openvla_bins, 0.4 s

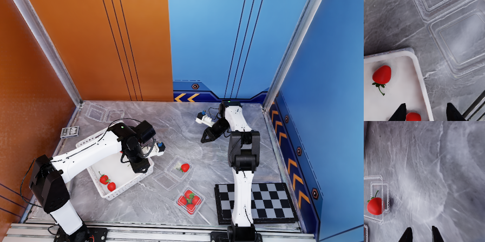R 112 95 1010, -57 59 57, 54 -24 80, 22. L -166 193 855, 10 62 78, 46 66 -59, 45. Camera 920, -1 -64 -77

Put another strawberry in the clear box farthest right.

128 128 128 128 128 128 59 93 136 122 125 117 124 119
